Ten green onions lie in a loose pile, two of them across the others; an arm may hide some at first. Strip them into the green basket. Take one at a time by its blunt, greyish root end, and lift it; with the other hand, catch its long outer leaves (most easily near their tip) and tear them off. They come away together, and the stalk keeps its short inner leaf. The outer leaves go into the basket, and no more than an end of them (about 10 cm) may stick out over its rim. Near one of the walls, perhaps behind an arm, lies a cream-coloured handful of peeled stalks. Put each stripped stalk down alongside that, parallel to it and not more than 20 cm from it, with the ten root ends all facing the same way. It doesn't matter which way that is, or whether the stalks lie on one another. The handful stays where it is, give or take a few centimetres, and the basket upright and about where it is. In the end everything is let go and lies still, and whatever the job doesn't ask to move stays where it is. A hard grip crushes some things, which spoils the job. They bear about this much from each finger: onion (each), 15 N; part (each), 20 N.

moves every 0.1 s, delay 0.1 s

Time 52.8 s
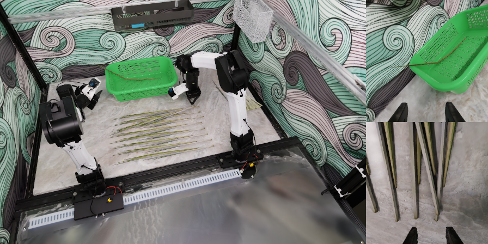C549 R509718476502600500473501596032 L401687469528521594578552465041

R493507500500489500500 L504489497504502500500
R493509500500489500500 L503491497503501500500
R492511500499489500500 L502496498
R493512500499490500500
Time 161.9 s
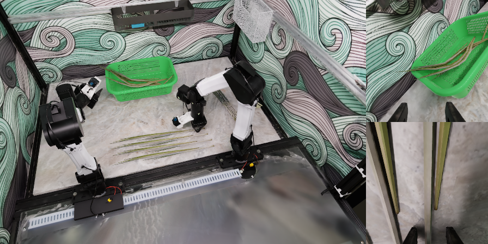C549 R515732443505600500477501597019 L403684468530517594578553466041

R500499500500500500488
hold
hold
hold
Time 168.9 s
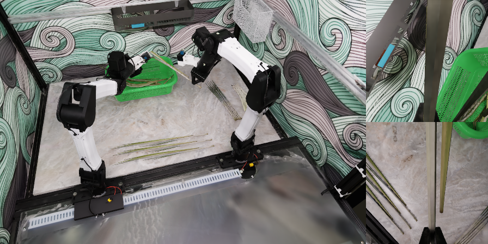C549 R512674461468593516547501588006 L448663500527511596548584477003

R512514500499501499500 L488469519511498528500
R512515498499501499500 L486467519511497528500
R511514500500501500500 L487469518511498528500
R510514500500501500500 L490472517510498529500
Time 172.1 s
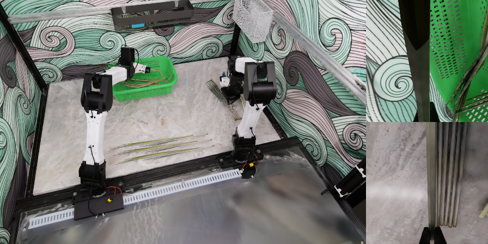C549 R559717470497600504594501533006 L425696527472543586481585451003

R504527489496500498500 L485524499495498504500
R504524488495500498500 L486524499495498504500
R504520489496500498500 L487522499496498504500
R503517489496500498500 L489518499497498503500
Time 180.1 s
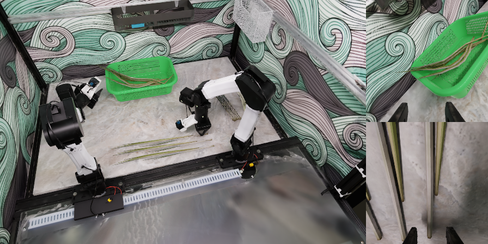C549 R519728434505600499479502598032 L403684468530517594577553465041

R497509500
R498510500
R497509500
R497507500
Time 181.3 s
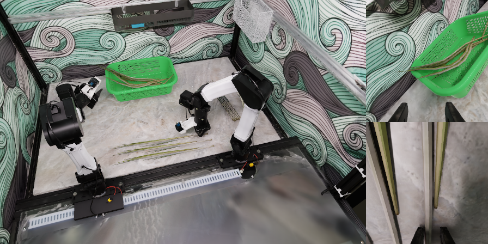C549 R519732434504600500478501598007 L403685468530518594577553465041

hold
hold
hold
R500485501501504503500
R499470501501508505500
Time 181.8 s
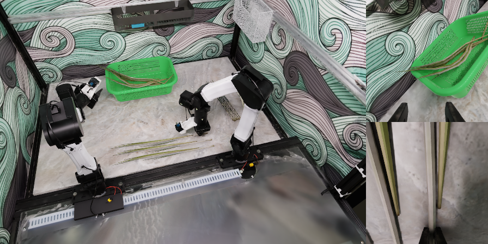C549 R519732434504600500478501598007 L403685468530518594577553465041

R499456501501511508500
R498460501501510508500
R500459501500511507500
R502460499498511506500
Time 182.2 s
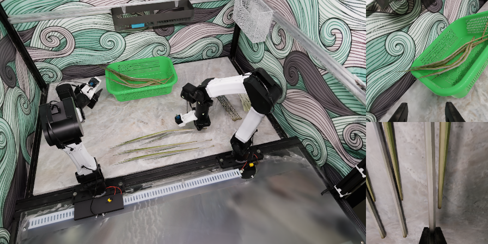C549 R518721435496600502487497599006 L403685468530518594577553465041

R501452500499513507500
R500460500500510507500
R499461502499510507500
R499461505498511507500
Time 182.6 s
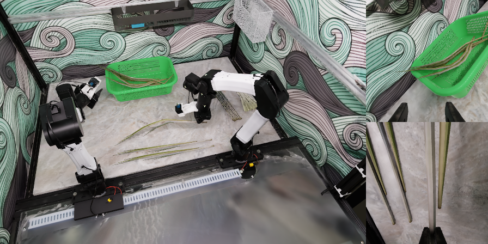C549 R517709436490599503498497600006 L403685468530518594577553465041

R496454509499513508500
R496462507500510507500
R496463508500510507500 L512498501
R496463510500511508500 L525496503
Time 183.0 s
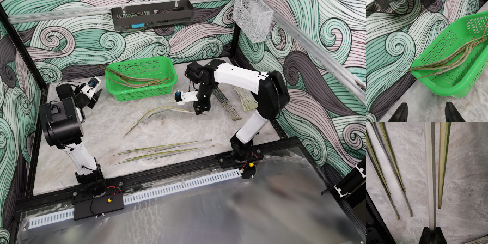C549 R515698439484599504509497600006 L402685468530518594577553466041

R492456516501513509500 L535495504
R492465513500510508500 L528494502
R492468513499510507500 L525494500501497499500
R492468514499511507500 L527496500500496498500
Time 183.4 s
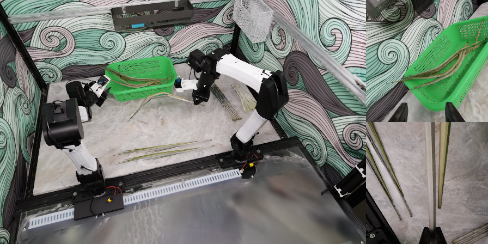C549 R513687444477597507520497598006 L413683471532518593576555464041

R490460519500512509500 L534496500500497498500
R491467515501510508500 L526496498500497498500
R492467515500510508500 L522495499500496498500
R492467515499511508500 L524495499500496498500
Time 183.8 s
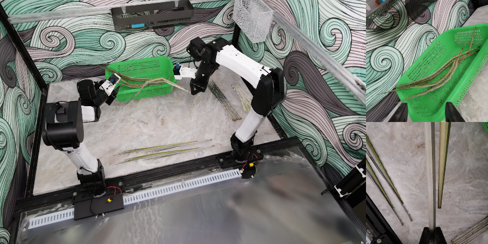C549 R510677450472595510530498595006 L423682472532518593576555464041

R490463519500512509500 L528495500500497498500
R491467516501510508500 L525494499
R496479508500506506500 L518493500500497499500
R499489503499504503500 L515492501501496499500
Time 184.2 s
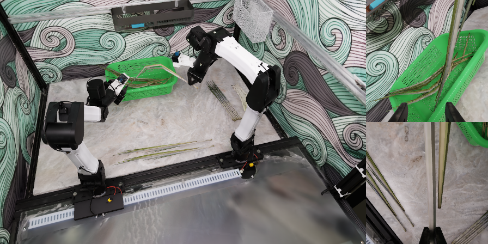C549 R507668456467593514539500592006 L433683472532519593575554463041

R501494501500503502500 L515491502501497498500
R500494501 L514491502501497498500
R499493502502501503500 L510492502501497498500
R500493502502501503500 L509494501
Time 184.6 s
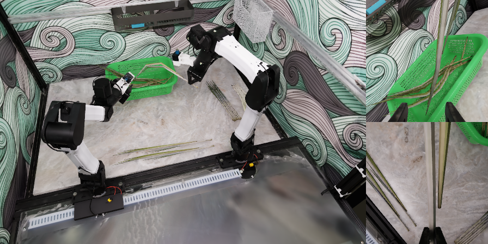C549 R507669455467594513541502591006 L437681473531518593576555464041

R499493502502500502500 L508496501
R500493502502500502500 L509497501
R499493502 L509497501
R500496501 L508499501
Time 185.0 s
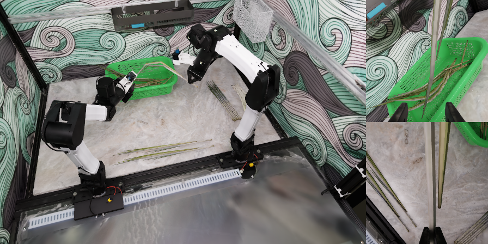C549 R507667456466593513541502591006 L440680473530518594576555466041

R500498500 L505500501
L502500501
hold
L502499500
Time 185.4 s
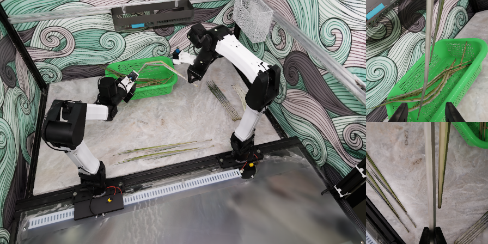C549 R507667456466593514541502591006 L441680473529518594576555466041

L502499500
L502499499
hold
hold
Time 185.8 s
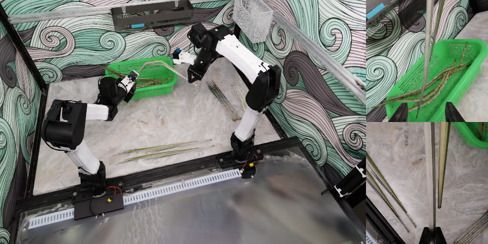C549 R507667456466593514541501591006 L441680473529518594577554466041

hold
hold
L505498514
L510498528
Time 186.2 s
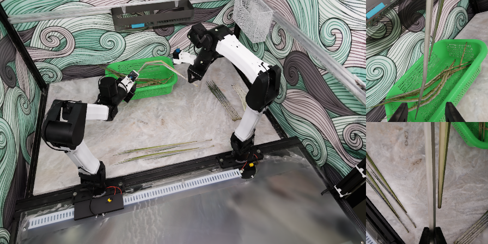C549 R507667456465593514541501591006 L442680474529518594577554466041

L511499530
L511502532
L512502533
L511501530
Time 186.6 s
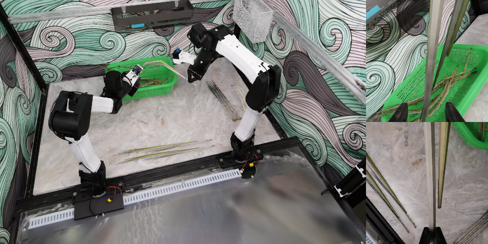C549 R507667456465593514541501591006 L446679485530517594577554466041

L506503517
L501504505
L499504501499500500464
L499503501499500500464
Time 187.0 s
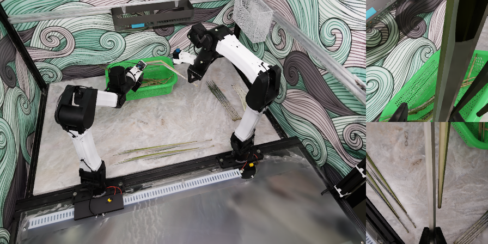C549 R507667456465593514541501591006 L448679490529517594577554466023

L499503500499500500483
L499503501
L499503501
L499503500
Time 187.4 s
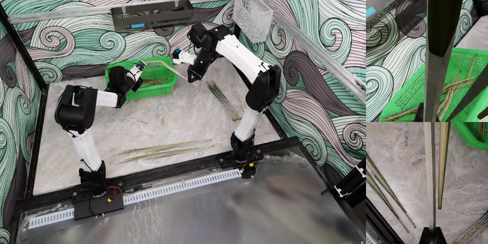C549 R507667456465593514541501591006 L448679490529518594577554466003

R504504502500501500500 L498493506503500508500
R507509503499502499500 L497482512506500515500
R509513505 L496473517509500522500
R509514506499502499500 L495469517510500525500
R508514506500502499500 L493473517510500527500
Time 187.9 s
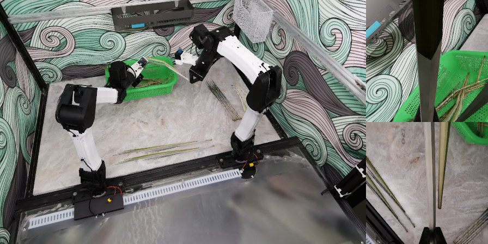C549 R509669457466593514543502590006 L449673493529514595570565469002

R508514506500502499500 L492477517509499528500
R509513506500502499500 L490478518508498529500
R510514505499503499500 L488477518509498529500
R511515504499502498500 L486473518510497528500
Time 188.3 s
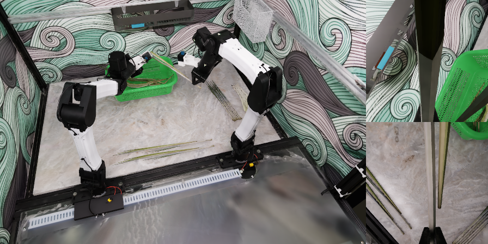C549 R512673460466593516546501589006 L450662499528510595548585477002

R512517503498502497500 L485473518510497528500
R514518502497503496500 L484471519511496527500
R515519502497503496500 L484469519511497528500
R513517504499503497500 L489472518510498528500
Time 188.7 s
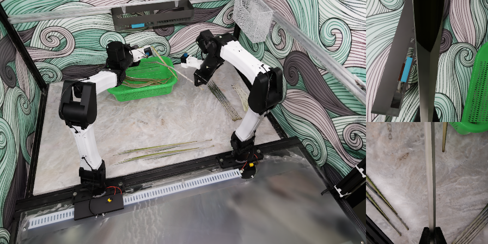C549 R515677461467593516548502588006 L447653505525506597529595487002

R511515505 L492476518509499529500
R522512506 L494490516503495523500
R533511506 L495502514498492517500
R541510505 L496511512493489512500
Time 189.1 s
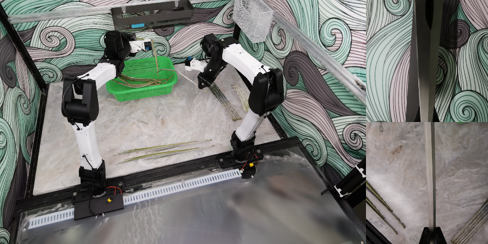C549 R523682463470594517552502585006 L445644511520502598505600497002

R529507501 L496512509493491508500
R525512501498501499500 L498515509491488508500
R527517502495505498500 L498517510490485508500
R529522504493513496500 L501526515489483509500
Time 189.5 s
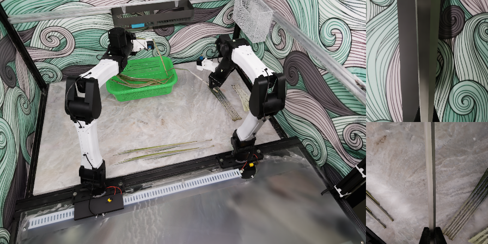C549 R534684465471594518556501583006 L445646515509510599499600490002

R527522507492518495500 L503535516487483510500
R521522507492519494500 L502546516487486510500
R520523508492520494500 L501550515487488509500
R520522508492520494500 L500546513489491508500
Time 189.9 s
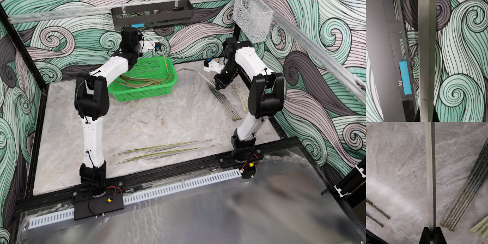C549 R541689467477596518568503573006 L448658520496522598493597478002

R520522509492520494500 L494542512491492507500
R520522509492520494500 L489539510492493507500
R519522508492519494500 L486535508493494507500
R519523506492520494500 L478532506493495507500
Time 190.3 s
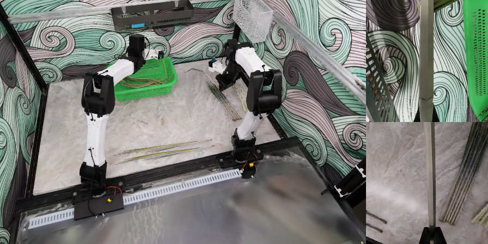C549 R546692470483597517579503561006 L447671524489530595489594469002

R519523505492520493500 L470529504493495507500
R519524504492520494500 L463527503493494507500
R519529503492518494500 L460532502492494507500
R519533501492516494500 L462541500490494507500
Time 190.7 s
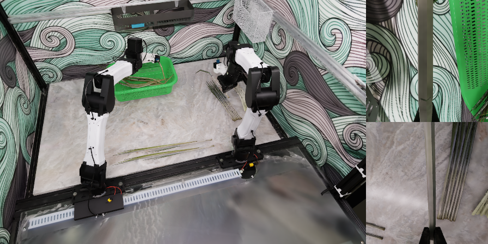C549 R552698472490598514590503544006 L438677526481534592486592463002

R518535499492514494500 L467545498489495507500
R516540495492510494500 L471549497488496507500
R513544492492507494500 L473549496488496507500
R511546489492504495500 L475547496489496507500
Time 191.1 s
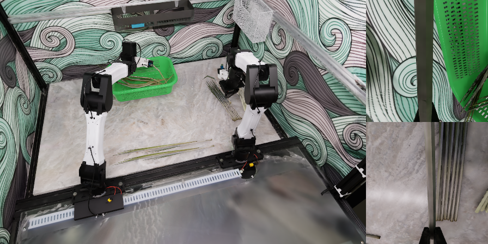C549 R555707471494599509593503536006 L430686526476540588484588456002

R509537492494503495500 L480540496491497506500
R509532494496502496500 L484538495491498506500
R508528495496502496500 L486534495493498505500
R507528493495502496500 L486530495493498505500
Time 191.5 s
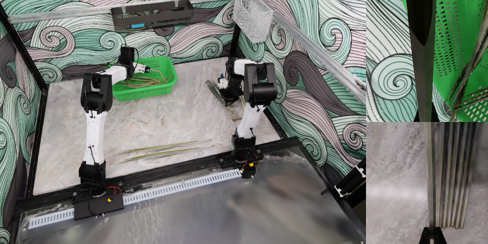C549 R557718468496600505594502534006 L424696526471545584482584449002

R506526493495501496500 L487528496494498504500
R506522493495501496500 L488525497495498504500
R506519493496501496500 L489522497496498503500
R506517492496501496500 L490520496496498503500
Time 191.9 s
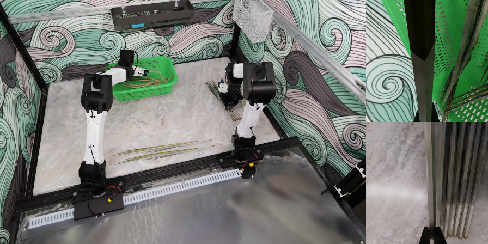C549 R558724468497600503594502534006 L422701525469547582481582446002

R506517491495501497500 L490519496496498503500
R506517491494501497500 L490520496496498503500
R506517491494501497500 L490520497496499503500
R505515491495501497500 L491519497496499503500
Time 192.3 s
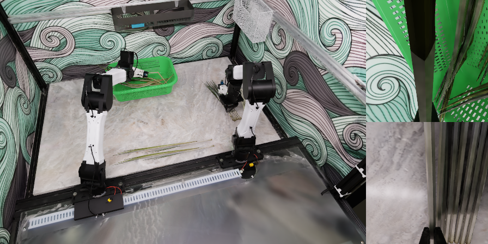C549 R558726467497600503594502533006 L421703525468548581481581445002

R505511491495501497500 L492516497497499503500
R504509492495501497500 L494513497497499502500
R505508492495501497500 L495512497498499502500
R505508492495501497500 L495512497
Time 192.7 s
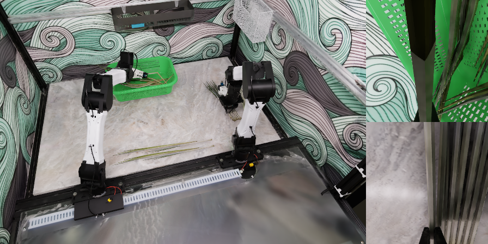C549 R558728467497600503594502533006 L420704525467549581480580444002

R505508492495501497500 L495512497
R504507492496501497500 L496511497
R503504494497500498500 L497507498
R501502496 L498502500
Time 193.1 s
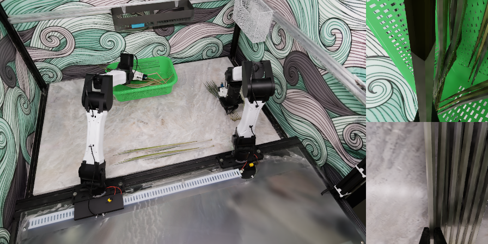C549 R559729466499600500594501533006 L419708524465550579479578442002

R501501497 L499498501
R501501497 L500497501
R501501497
R501500497
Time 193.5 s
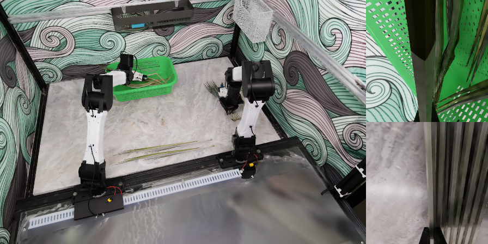C549 R559729466499600500594501533006 L419707524465550580479579442002

R501500497
R501500497
R501500497
R501500497
R501500497
R500500498
R500500498
hold
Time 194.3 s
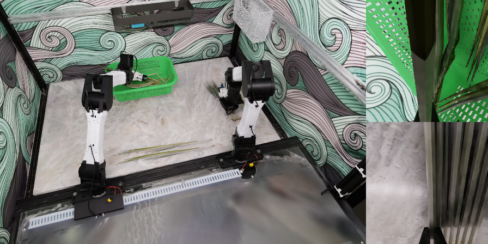C549 R559729465499600499594501533006 L419707524465550580479579442002

hold
hold
R498500503
R498499505
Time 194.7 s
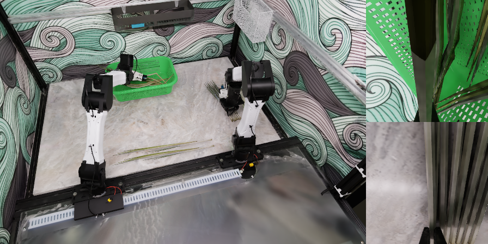C549 R560730464501600497594500533006 L419707524465550580479579442002

R498499505
R498499505502500501513 L500499500500500500528
R497499505502500501513 L500499500500500500528
R498499504502500501508 L500499500500500500516
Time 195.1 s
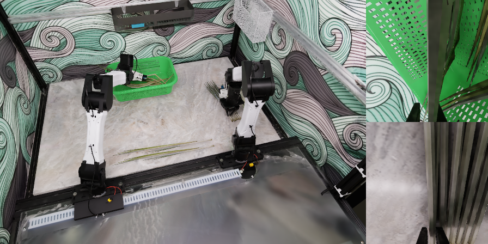C549 R560730464501600497594500533014 L419707524465550580479579442021

R499499504
R499499504
R499500503
R499487502501493501500 L504488491502501492500
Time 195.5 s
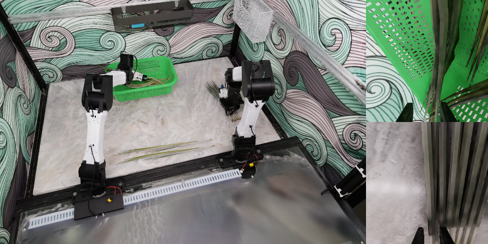C549 R560730465501600498594500533018 L419707524465550580479579442029

R499475501500485500500 L507477483504502485500
R496464498500478500500 L510465475506503478500
R493458495501474500500 L512449474509503474500
R487465482500473500515 L512440476512503472500
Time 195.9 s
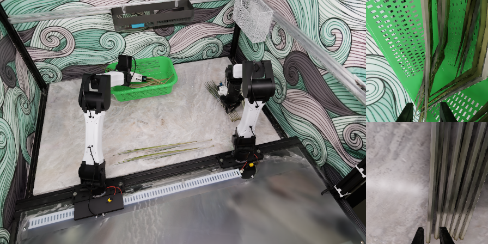C549 R559722466501600500589499546018 L420704518473553580490581443029

R481475472498472500515 L513443476511503471500
R477486466497472499507 L509457472509504471513
R476494463496472499500 L504466468508504471513
R477499462496473499500 L498477462507504471507
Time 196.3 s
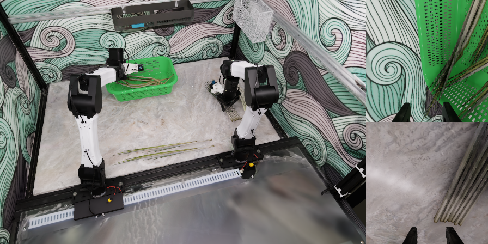C549 R551716460501600501573498568032 L420690510487551585512586450041

R478500463497473499500 L495479462509505471500
R479499465498474499500 L493480462511505471500
R478499466498474499500 L493481463513506471500
R479499467498475499500 L494481464514506471500
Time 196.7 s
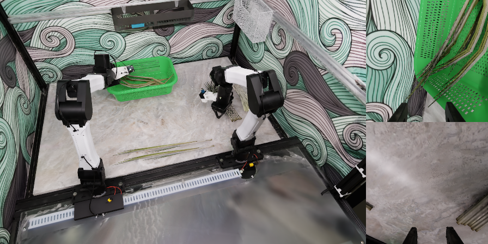C549 R542717450502600500551499586032 L414689496500549587534582454041

R480500467498475498500 L495480464514507471500
R481500466498476498500 L496479465514507471500
R481500467498476498500 L496479464515507472500
R482500467499476498500 L496479463515507472500
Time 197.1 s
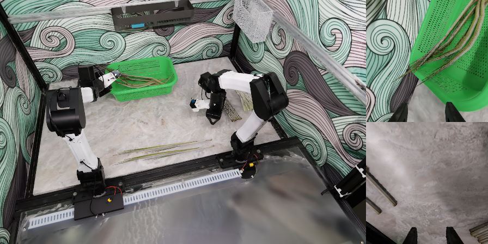C549 R533717440502600500527500596032 L407690484512541591556573460041

R483501469499477498500 L496481463514508473500
R490500477499484498500 L502479475512508480500
R493501481499486498500 L504479478512508483500
R494503483499487498500 L505480479511507485500
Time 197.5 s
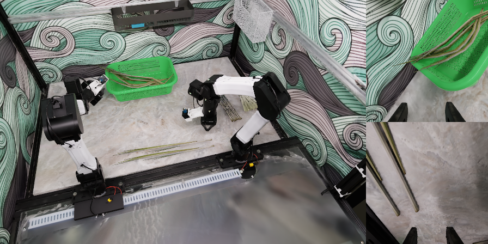C549 R526717433503600500507500600032 L403688475521530593571561465041

R493503482499486498500 L503485476510507485500
R495504485499488498500 L501486479509506488500
R497507490500490499500 L505485487507505492500
R500510493500490499500 L509486492506505496500
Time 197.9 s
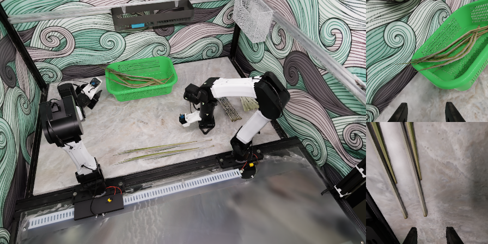C549 R523718428503600500495500600032 L400688470526522594578553466041

R501512495500491499500 L509487495505504498500
R500511496500491499500 L508490495504504499500
R498510497500490499500 L507492495503503499500
R498510497500490499500 L506494495502503499500
